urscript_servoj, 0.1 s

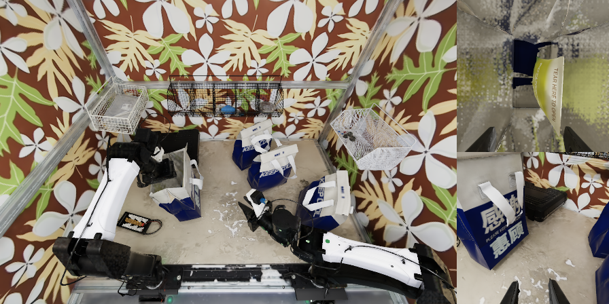R joints 64 53 28 12 23 4, 199 -29 228, 72 65 -23, 67 -74 1, 28. L joints -4 83 91 -79 8 -18, 297 264 248, 29 -15 -94, 18 -96 21, 60. Camera -97 26 839, 66 0 -75, -1 -100 -1
servoj([1.1114, 0.9292, 0.4882, 0.2032, 0.4012, 0.0650]) # right
rq_move(180) # right
servoj([-0.0726, 1.4462, 1.5818, -1.3858, 0.1442, -0.3114]) # left
rq_move(93) # left

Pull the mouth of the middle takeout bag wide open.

rq_move(181) # right
servoj([-0.1209, 1.4495, 1.5903, -1.3790, 0.1148, -0.3444]) # left
rq_move(39) # left
